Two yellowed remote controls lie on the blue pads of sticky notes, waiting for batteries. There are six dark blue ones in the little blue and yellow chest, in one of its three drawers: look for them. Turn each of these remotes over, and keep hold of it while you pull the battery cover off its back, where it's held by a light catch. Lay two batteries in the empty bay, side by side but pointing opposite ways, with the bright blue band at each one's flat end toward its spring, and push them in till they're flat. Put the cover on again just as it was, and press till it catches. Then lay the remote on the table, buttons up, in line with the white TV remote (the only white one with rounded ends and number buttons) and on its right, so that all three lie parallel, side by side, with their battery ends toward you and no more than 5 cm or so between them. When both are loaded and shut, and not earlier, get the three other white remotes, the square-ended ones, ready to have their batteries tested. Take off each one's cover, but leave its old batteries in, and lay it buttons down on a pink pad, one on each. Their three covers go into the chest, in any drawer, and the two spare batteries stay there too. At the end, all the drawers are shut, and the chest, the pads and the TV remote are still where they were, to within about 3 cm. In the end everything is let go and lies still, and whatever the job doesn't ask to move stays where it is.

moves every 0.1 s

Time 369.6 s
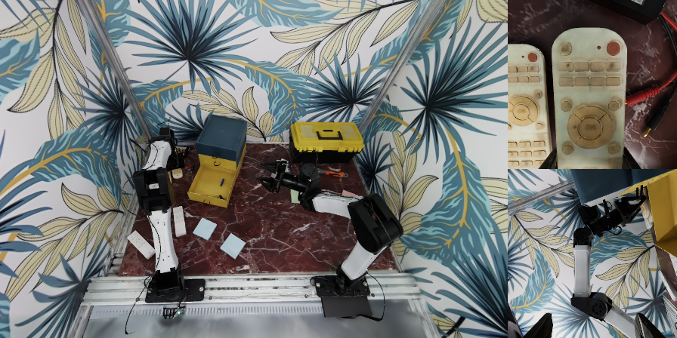C553 R513666375405500531490595471066 L416714409495598521595498531044

L498505495497499501500
L501505497
L501502498
hold
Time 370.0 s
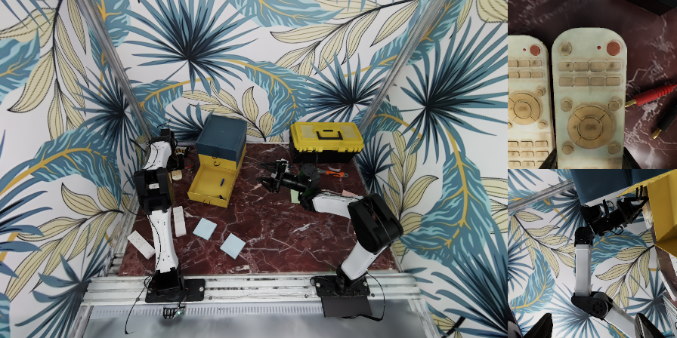C553 R513666375405500531490595471066 L416716407494598518595500532044

L501498501
L501498502
L501497502
L501498502
L501498502
L501497502
L501498502
L501498502
L501498502
L501498501
hold
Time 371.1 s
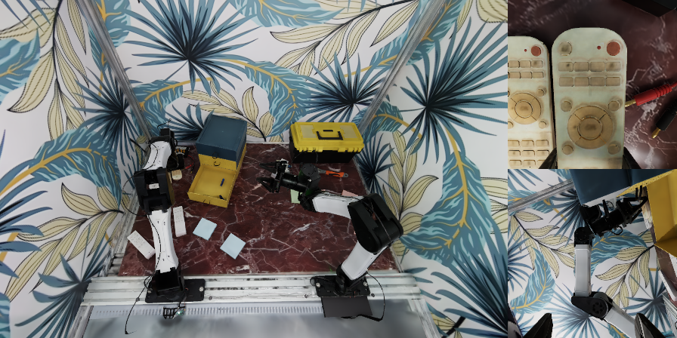C553 R513666375405500531490595471066 L416715407494598518595500532044

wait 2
L500510501
L500520501499498499500
L500524499498498499500
L501528495495499498500
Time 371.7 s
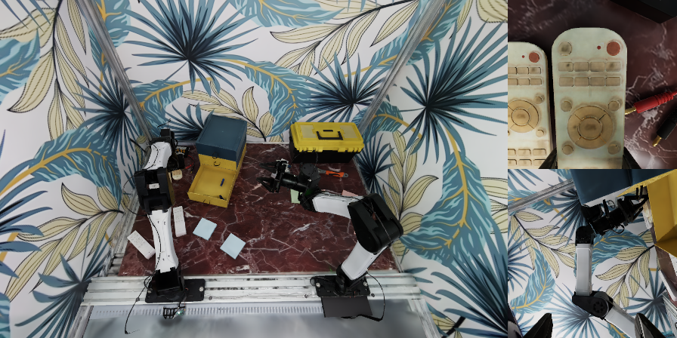C553 R513666375405500531490595471066 L416717409494598519594500533044

L502524493495499498500
L501517494496499499500
L501510496
L501507496
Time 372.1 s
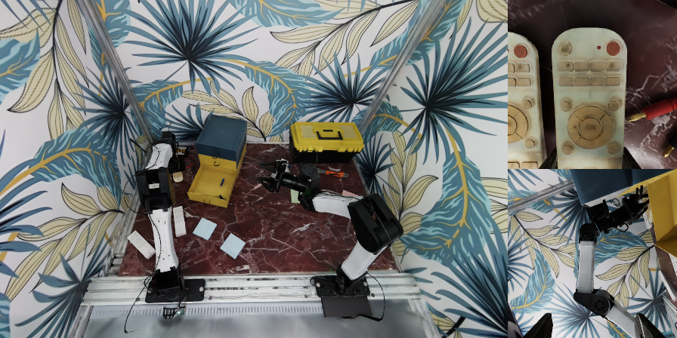C553 R513666375405500531490595471066 L416721408494598516594500534044

L501507496
L501507496
L501507496
L501506497
L501505498
L500503499
